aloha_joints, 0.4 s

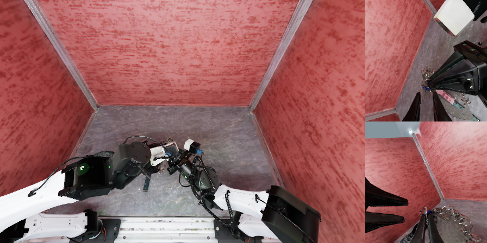R joints 56 77 23 73 9 24, 235 -4 296, 66 68 32, 75 -52 -42, 2. L joints -68 72 79 -44 -32 26, 213 16 331, 75 -42 -51, -66 -39 -65, 16. Camera -53 -61 798, 64 -1 -77, 0 -100 1
[-1.183, 1.257, 1.386, -0.766, -0.566, 0.457, 0.16, 0.982, 1.343, 0.410, 1.267, 0.163, 0.427, 0.02]

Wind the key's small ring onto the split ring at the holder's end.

[-1.178, 1.257, 1.387, -0.769, -0.615, 0.460, 0.18, 0.984, 1.330, 0.404, 1.332, 0.150, 0.425, 0.00]
